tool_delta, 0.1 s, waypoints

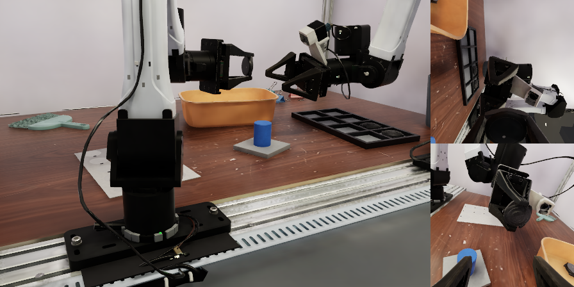R 134 134 830, -93 6 -35, -36 -25 90, 65. L 62 106 815, 86 7 51, 5 -100 6, 40. Camera 266, 0 32 95, 100 0 0

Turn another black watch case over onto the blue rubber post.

R454456498516493523501 L485489497529502504495
